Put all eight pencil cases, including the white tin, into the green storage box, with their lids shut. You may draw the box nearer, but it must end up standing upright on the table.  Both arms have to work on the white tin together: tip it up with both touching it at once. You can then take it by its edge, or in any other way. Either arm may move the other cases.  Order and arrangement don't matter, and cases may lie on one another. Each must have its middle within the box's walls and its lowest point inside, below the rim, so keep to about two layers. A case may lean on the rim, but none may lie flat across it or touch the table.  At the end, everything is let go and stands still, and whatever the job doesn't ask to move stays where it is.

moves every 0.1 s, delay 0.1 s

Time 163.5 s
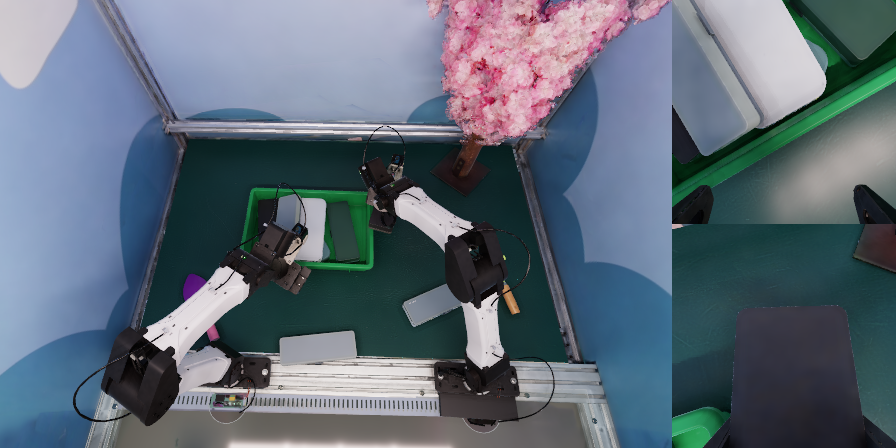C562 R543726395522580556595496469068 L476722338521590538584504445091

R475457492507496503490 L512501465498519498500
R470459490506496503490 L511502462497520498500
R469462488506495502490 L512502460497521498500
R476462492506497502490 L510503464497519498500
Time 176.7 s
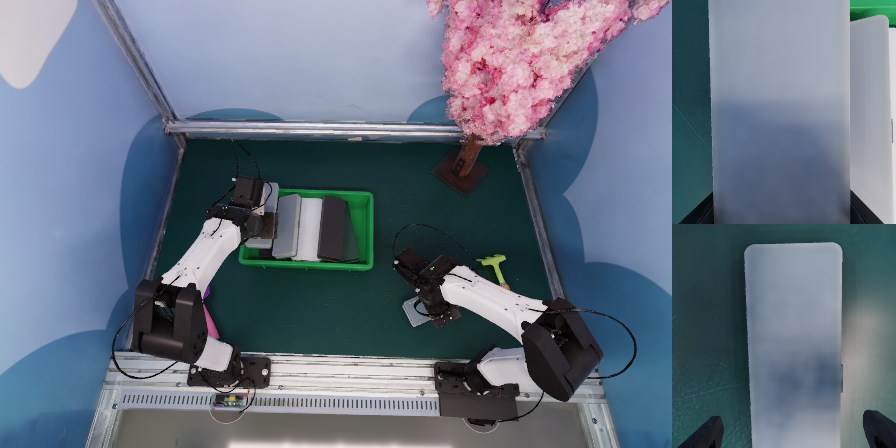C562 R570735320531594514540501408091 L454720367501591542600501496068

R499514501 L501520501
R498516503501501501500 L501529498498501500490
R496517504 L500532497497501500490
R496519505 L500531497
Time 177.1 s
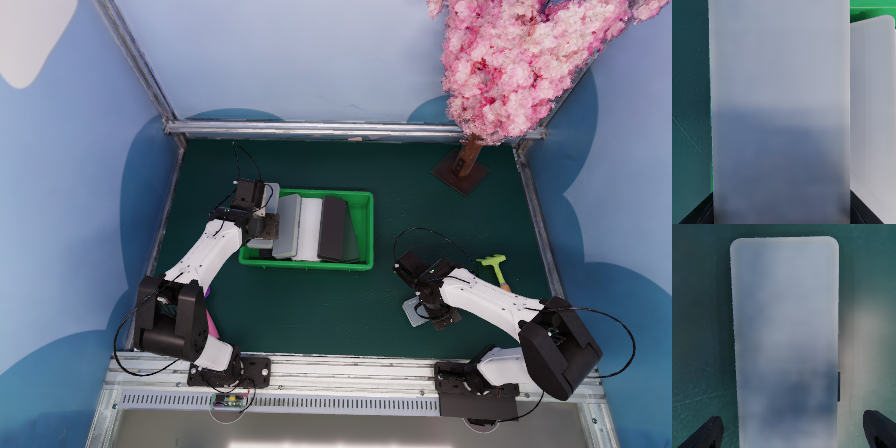C562 R571738319531594514540500408091 L454724368501590543600501496068

R496519505 L501528498
R496519505 L501528498
R496513505501501501460 L501521499499502500514
R496509505501501501460 L501514498499501500510
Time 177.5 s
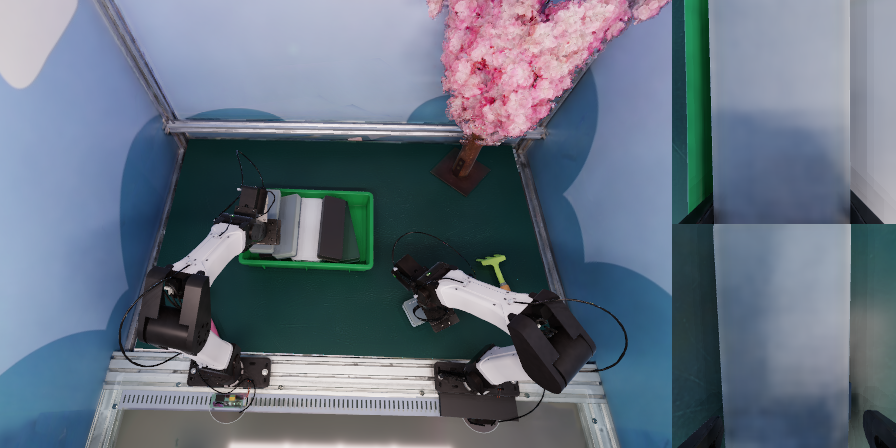C562 R571743319532594513540500408082 L454731368501590543600501496068

R496505505501501501460 L501510496498502500509
R496505505501501501460 L501512492497502501500
R496505505501501501460 L501512491496502501500
R496504505501501501460 L500512491496502501500
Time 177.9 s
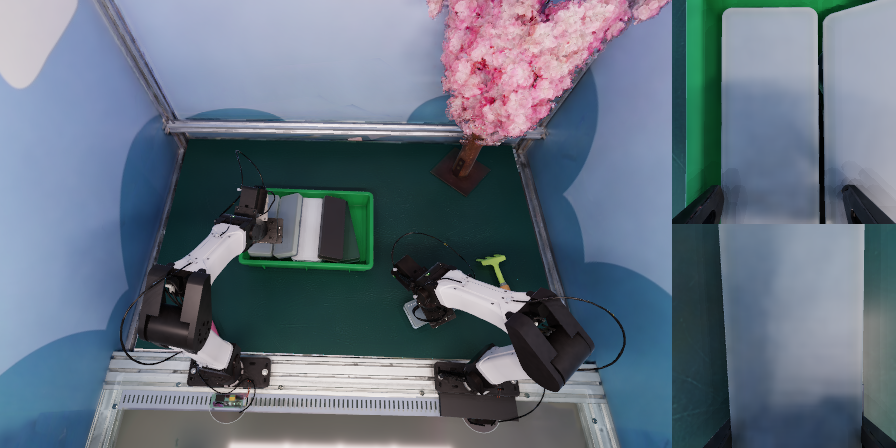C562 R571744319532594514540500408068 L454731370501589545600500496078

R496494504 L500506490495501501500
R497485504 L500501490495501501500
R493470507501499501490 L500497490495501501500
R491457509501497501490 L499493490495501501500
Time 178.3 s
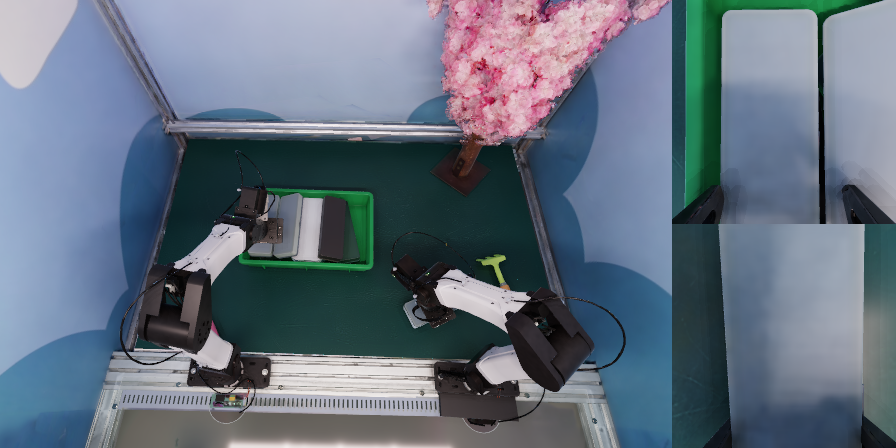C562 R571742319531594513540500408068 L454731370501589546600500496078

R491454509501496501490 L499490491496501501500
R486460511500491499490 L499483492497501500500
R481468513498485497490 L500475494
R479475515498483497490 L500470496
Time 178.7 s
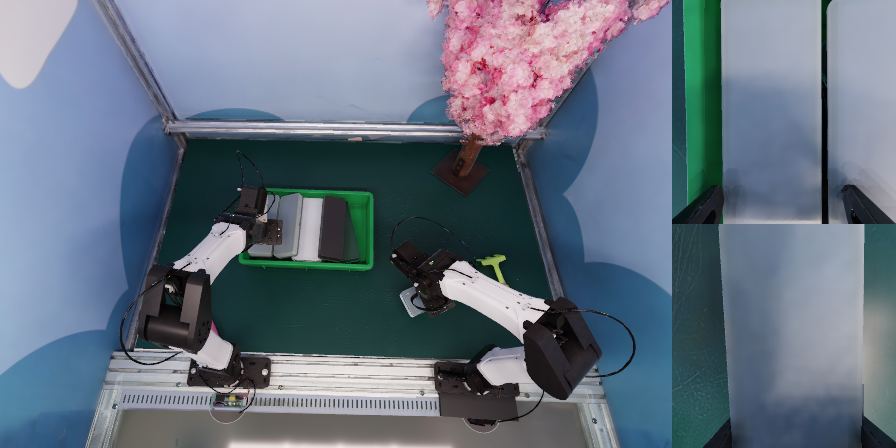C562 R566730324528594518543504410068 L454731368500591541600501496078

R475482519498481496490 L501463499
R473486522498479496490 L501460499
R475489520499481497490 L500466499
R473488523500480497490 L497467494
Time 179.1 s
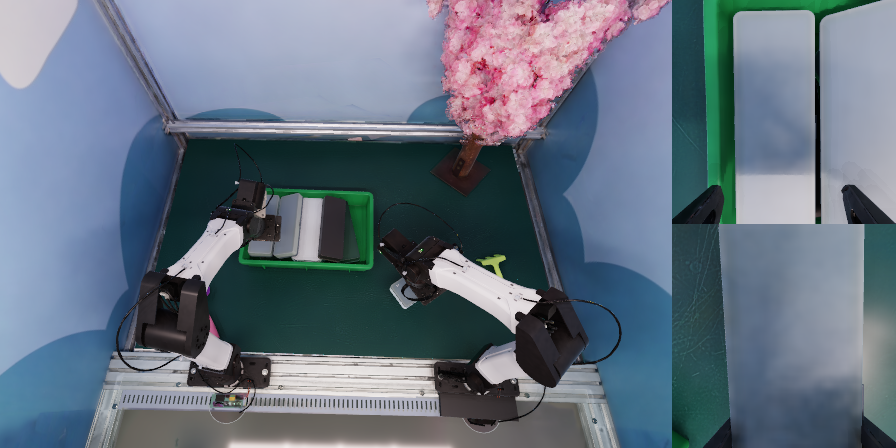C562 R559725330526594520557502418068 L454724368500591541600501496078

R470486525501479498490 L494468489503501500500
R471487524501481498490 L494470489503500500500
R470487526501479498490 L493466490504500499500
R468487527501478498490 L492466489504500499500
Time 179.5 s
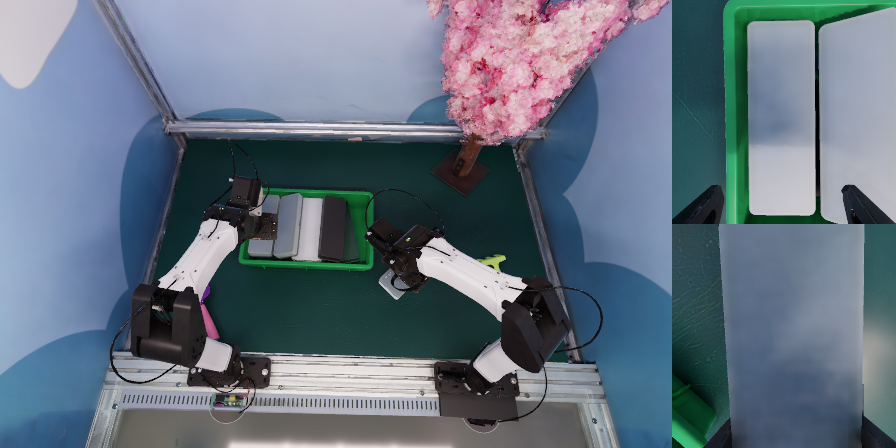C562 R551722337522594524570502429068 L452718366500591542600502496078

R471488524501481498490 L492470491504500499500
R469488524501479499490 L490473488505501499500
R467488525501478499490 L489477485506501499500
R470489523501480499490 L490482485505501499500
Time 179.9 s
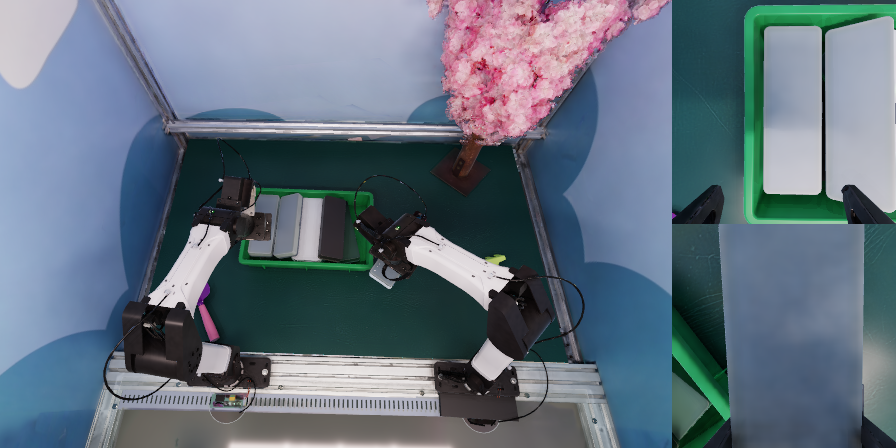C562 R543719345519594528582501442068 L449712363500589545600502497078

R467489524501479499490 L489486481504501499507
R465488524501478499490 L488489480504501499507
R467489522501481500490 L490491481504501499500
R465489523501479500490 L493495485503502499508
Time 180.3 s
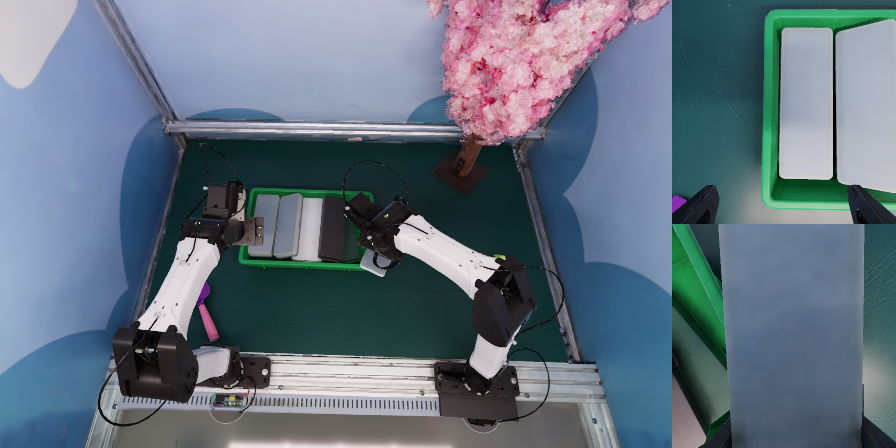C562 R534717353514594531591501458068 L444709359499587549600502499084

R465489524500478499490 L498499491503502499508
R468490522500480499490 L499502494
R469493521501481500490 L500501496503502499500
R473497516500482499490 L499497499505501499500
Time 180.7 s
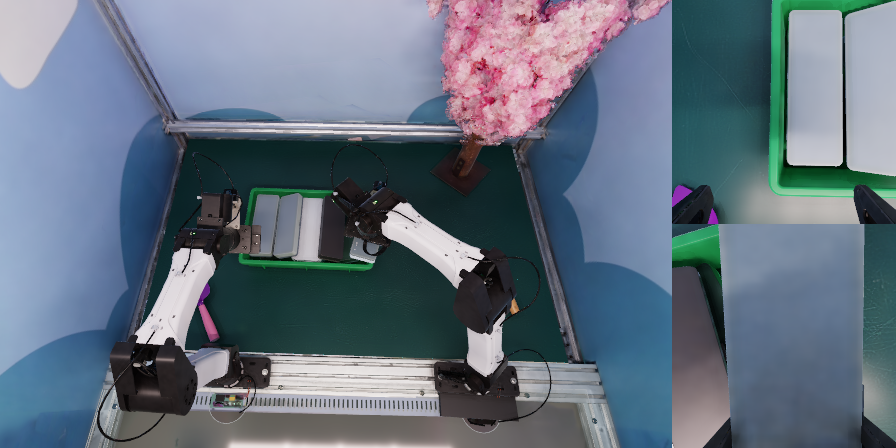C562 R526714360508594533597501474068 L442711355499588548600502498091

R474498516500484500490 L499495500505501499500
R475499516501486500490 L499494500505501499500
R482499511501489501490 L500493501505501499500
R486502508501492501490 L501492501505501499500
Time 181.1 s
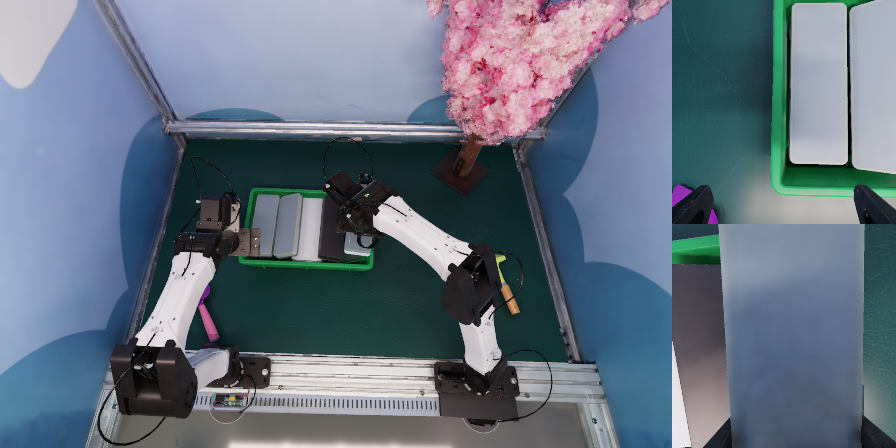C562 R520714364505594533599499487068 L442713354499587549600502498091

R489505506501494501490 L502491502505501499500
R489507507502495501490 L502491502504501499500
R488509508502496502490 L501492502504501499500
R488510508502496502490 L502492501504501499500
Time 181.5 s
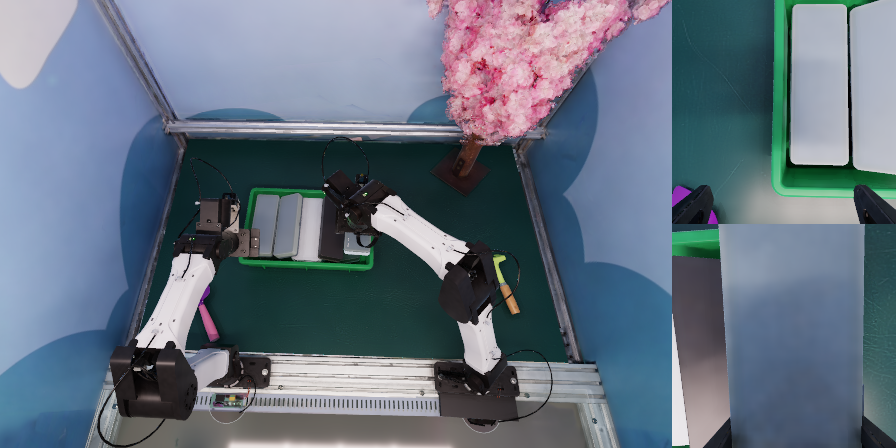C562 R519715365504594532600498492068 L442713354499587550600502498091

R488512508502497502490 L501493501503501499500
R489512507501497502490 L501495501
R490510507501497502490 L500498501
R490507506502498502490
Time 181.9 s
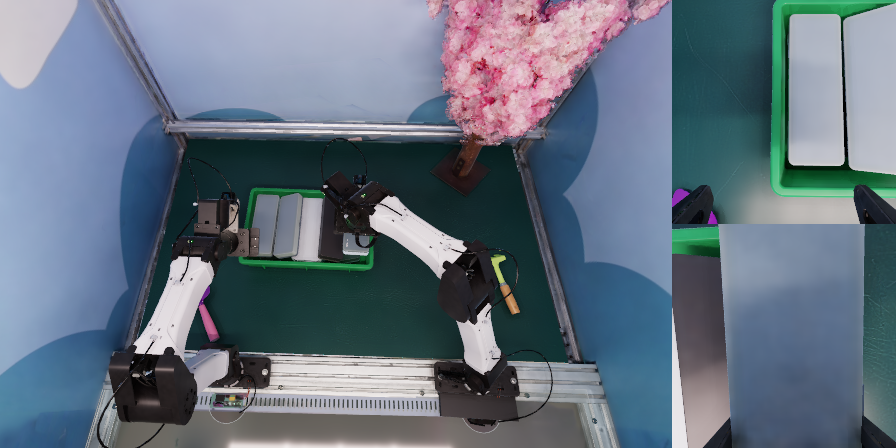C562 R518717365504594533600499493068 L442711354500585552600501497091

R491505506502498502490
R492505506
R492504506
R492504505
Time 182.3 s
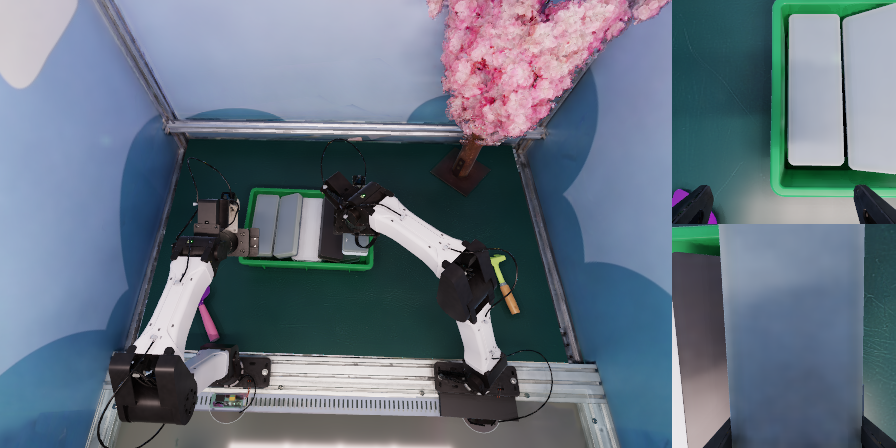C562 R518717366503594533600499494068 L442711354500585552600501497091

R493504504
R495502503
R497501501
hold
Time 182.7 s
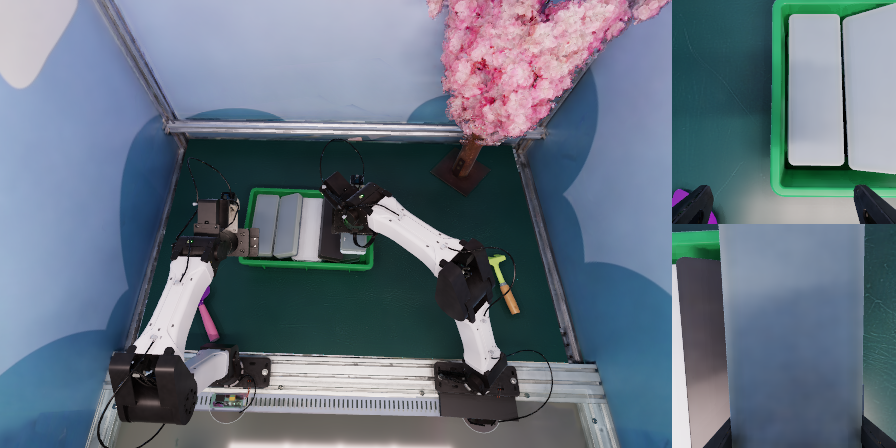C562 R517719367502594534600500495068 L442711354500585552600501497091

hold
hold
hold
hold
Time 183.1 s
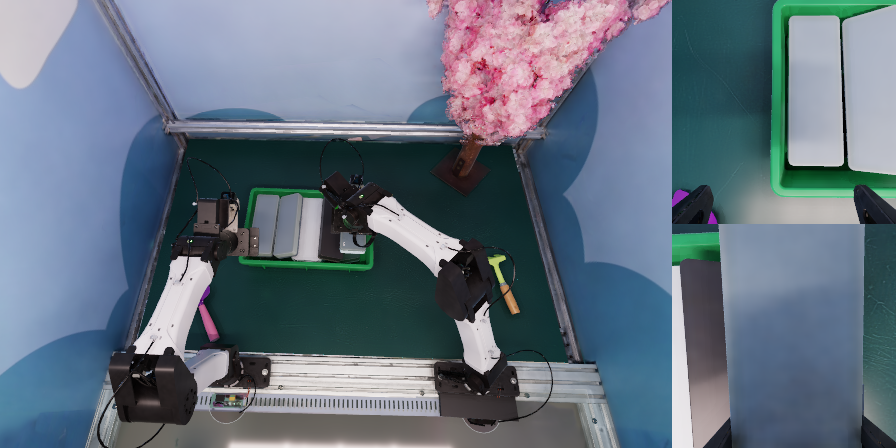C562 R516719367501594534600500495068 L442711354500585552600501497091

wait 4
R500506500
R500512500
R499518500
R497519502
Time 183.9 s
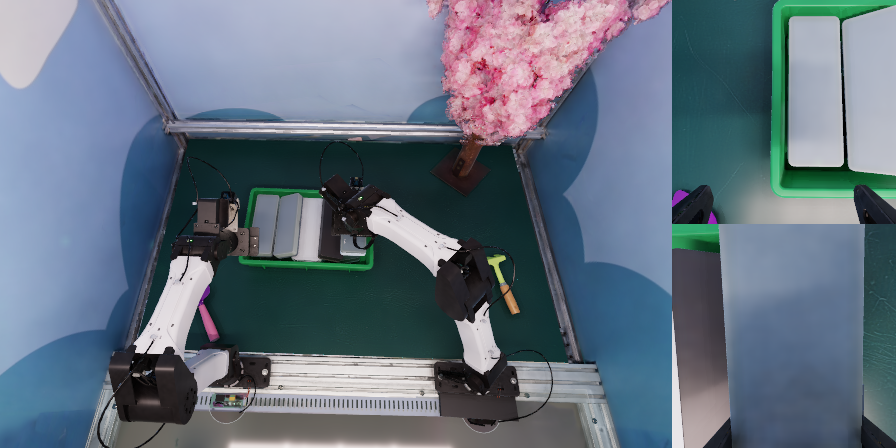C562 R517721366502594533600499495068 L442711355500585552600501497091

R495519503
R495519504
R495520504
R495521504
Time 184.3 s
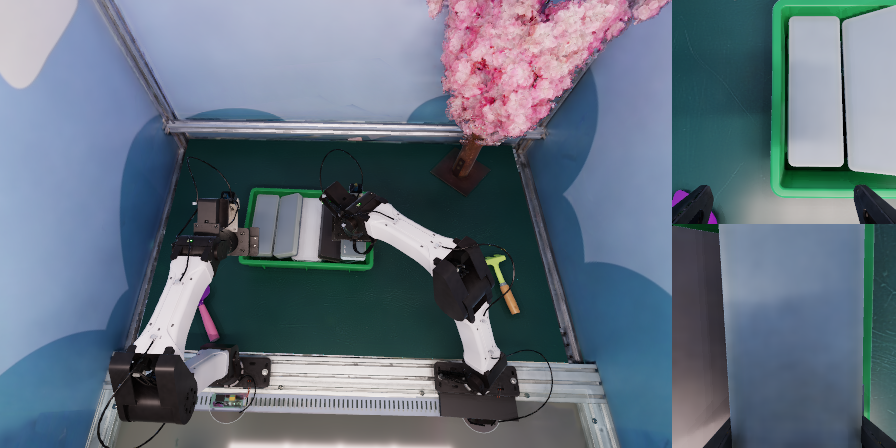C562 R517727366502594533600499495068 L442711355500585552600501497091

R495514504501500501514
R496509503500500501509
R497508502500500500508
R498507501
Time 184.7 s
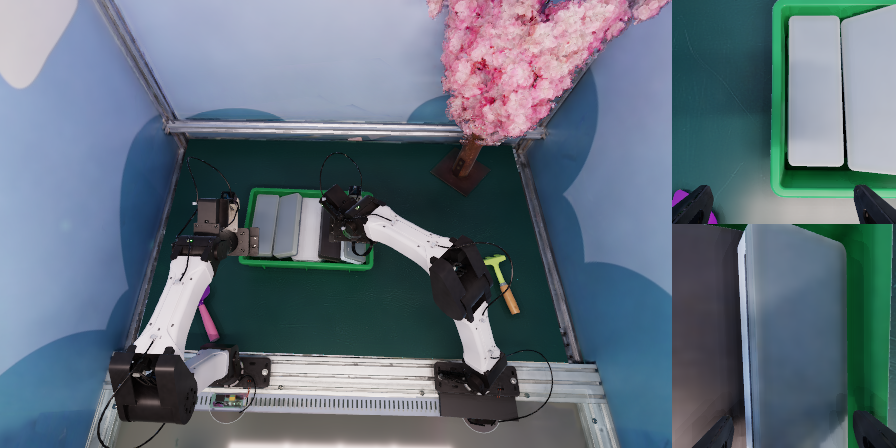C562 R516730367501594534600500495077 L442711354500585552600501497091

R499507501
R499507501
R499497500
R500487500
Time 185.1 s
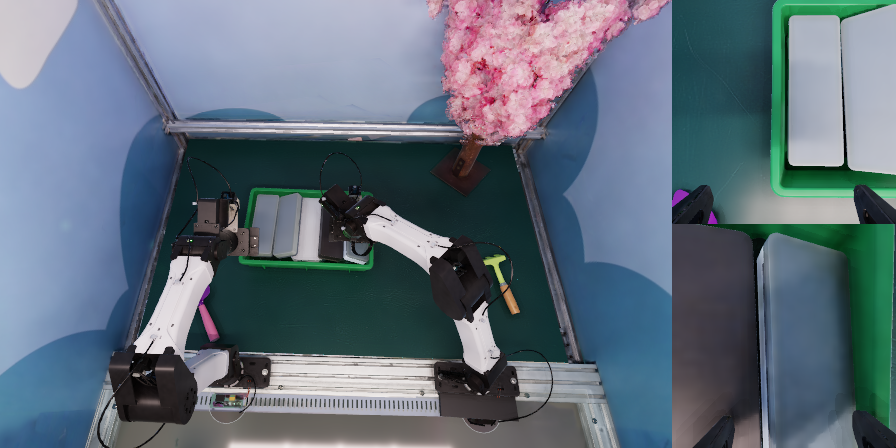C562 R516730367501594535600501495077 L442711354500585552600501497091

R501467499
R502448499
R515436495
R530436489501500499500
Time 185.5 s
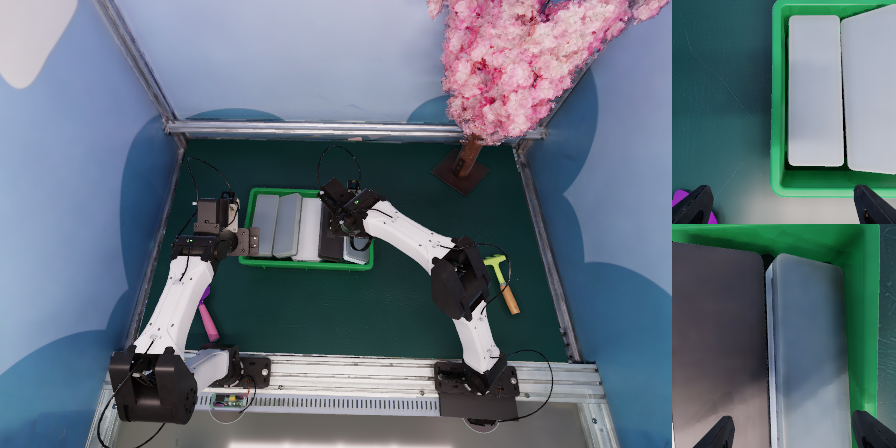C562 R515723368501594535600501496077 L442711354500585552600501497091

R547451482501500498500
R554457481503500499500
R554464486505501500500
R550470491507500501507
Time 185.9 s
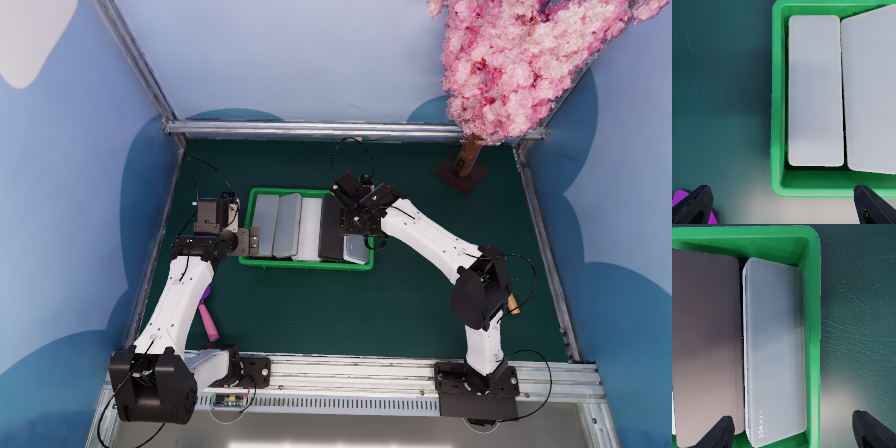C562 R525713362502594534600499497077 L442711354500585552600501497091

R546473494508500502507
R544474494509500502505
R541475496509500502508
R535478498509499503508
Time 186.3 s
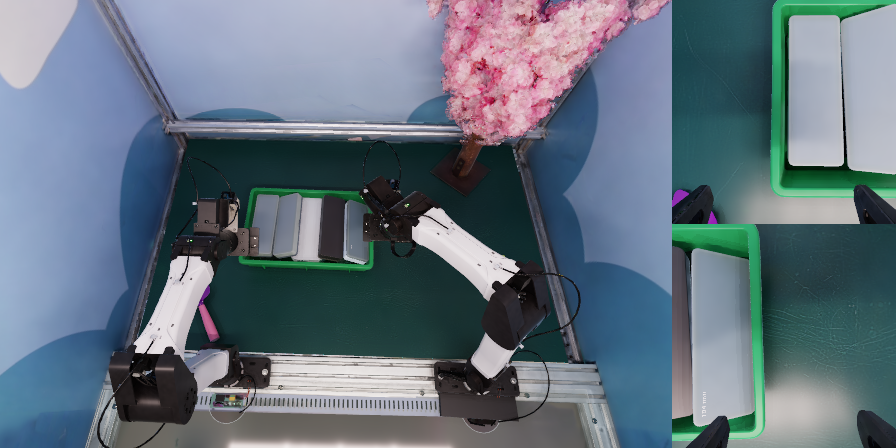C562 R539710358503593536600498496085 L442711354500585552600501497091

R531482499509499502505
R526485499508500502500
R520485500507500502500
R513487502507500502500
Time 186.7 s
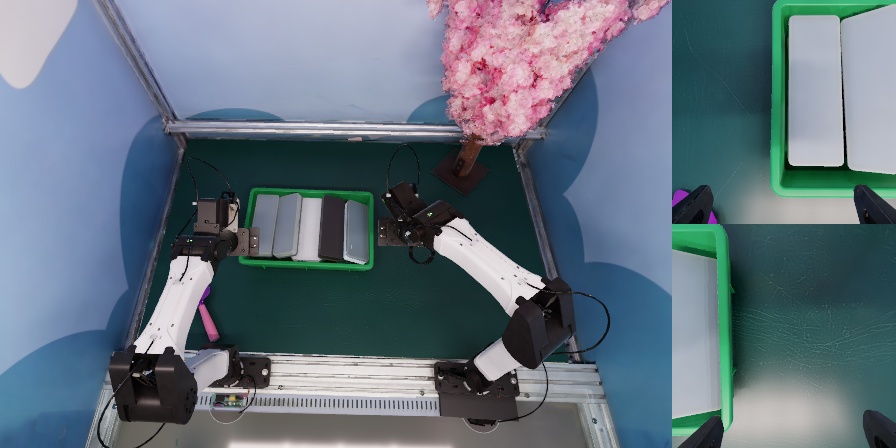C562 R548709355503592539600498497090 L442711354500585552600501497091

R510490503506500503500
R508493502505500502500
R508493503505501503500
R506491503506501503500
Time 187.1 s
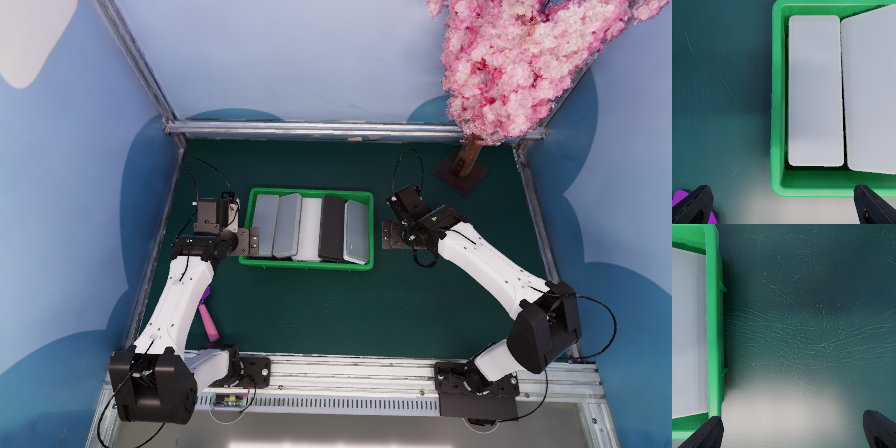C562 R550712355503592540600497498090 L442711354500585552600501497091

R506491503506501503500
R506489503506501503500
R505486503506501503500
R505484503505501503500
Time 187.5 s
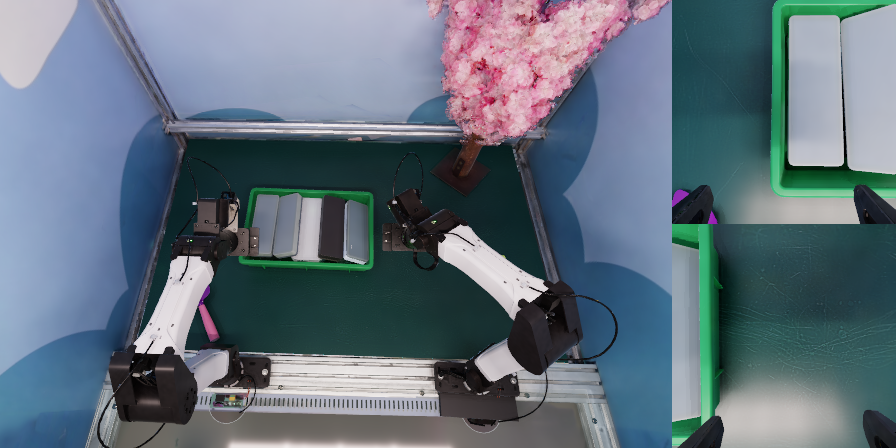C562 R551714355503591540600497498090 L442711354500585552600501497091

R505483503505501503500
R505483503505501503500
R505483503505502503500
R504485502504501503500
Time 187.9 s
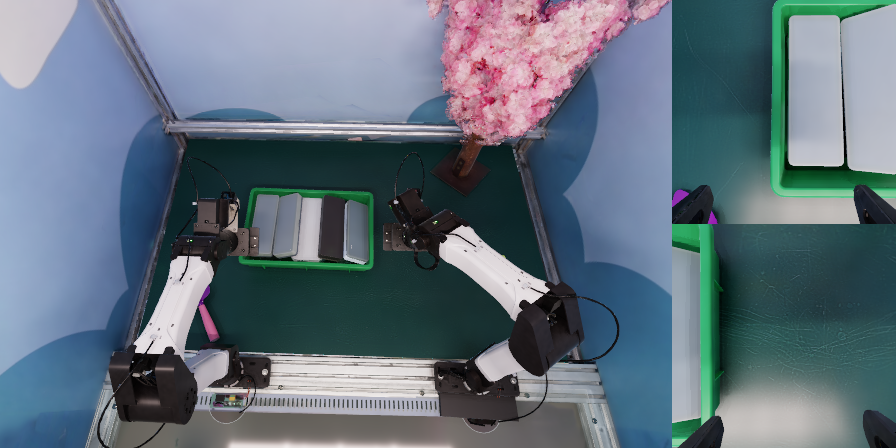C562 R551713355502591542600498498091 L442711354500585552600501497091

R502492501
R501498501
hold
hold
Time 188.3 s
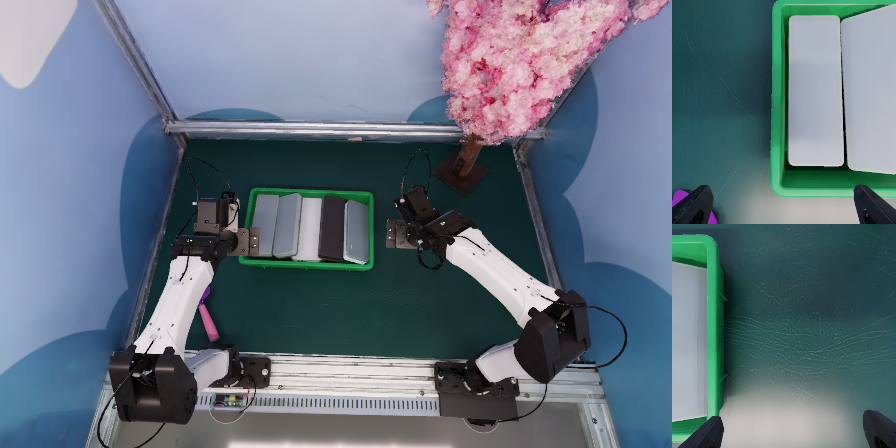C562 R552710356501589545600500497091 L442711354500585552600501497091

hold
hold
hold
hold
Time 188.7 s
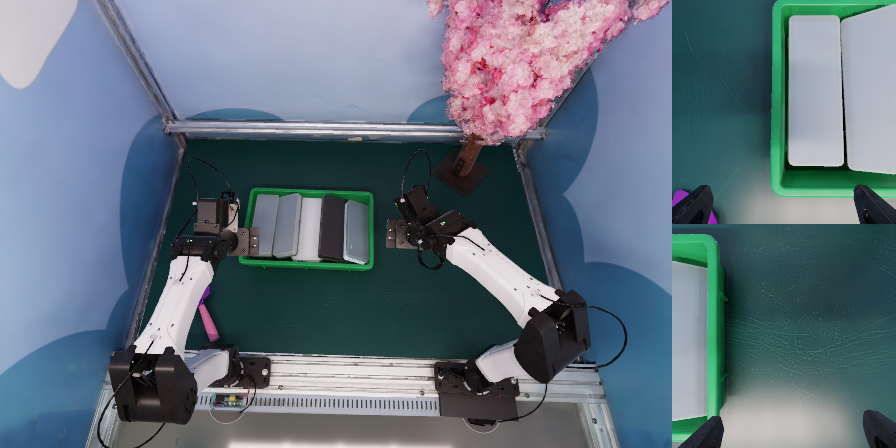C562 R552710356501589545600500497091 L442711354500585552600501497091

hold
hold
hold
hold
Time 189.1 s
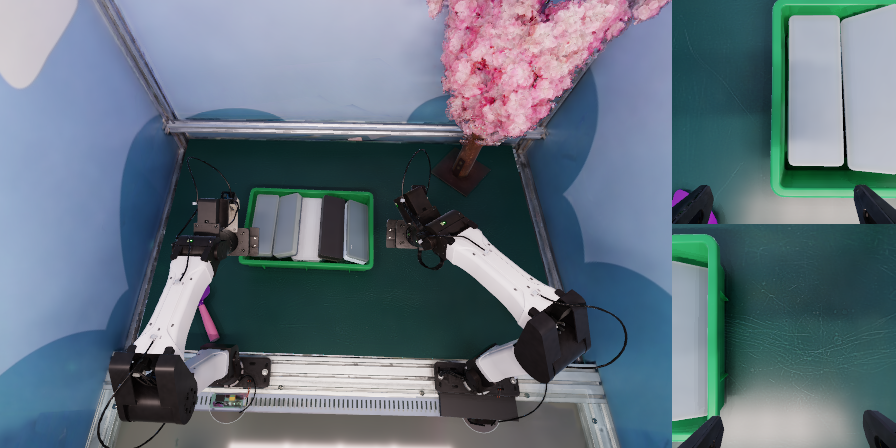C562 R552710356501589545600501497091 L442711354500585552600501497091

hold
hold
hold
hold
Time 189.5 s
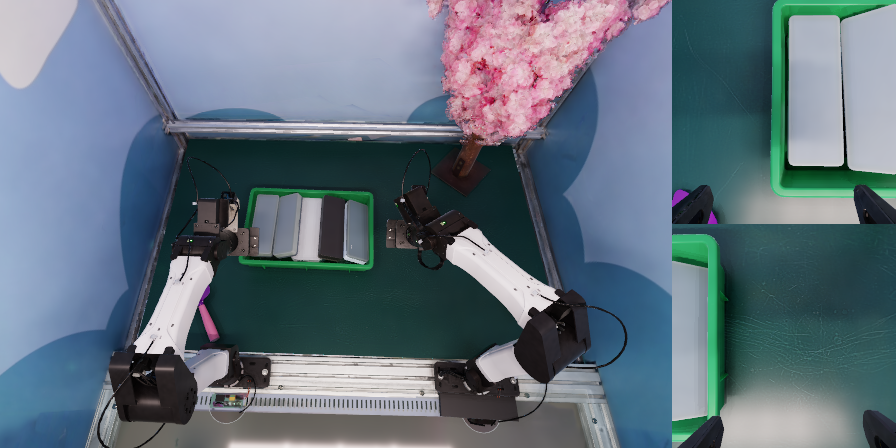C562 R552710356501589545600501497091 L442711354500585552600501497091

done
